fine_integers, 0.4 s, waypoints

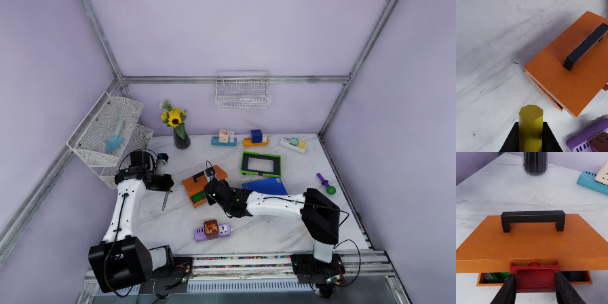R 290 129 141, 72 42 -55, 50 -87 0, 40. L 287 306 175, 43 -26 -87, -22 -96 18, 20. Camera -128 63 874, 64 -1 -77, -2 -100 0
29018,12900,14109,-24850,-6682,-13348,3997,28686,30551,17489,28230,-2497,6823,2015

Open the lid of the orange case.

28856,12814,13818,-24867,-6708,-13191,5828,28724,30520,17550,28333,-2369,6828,500
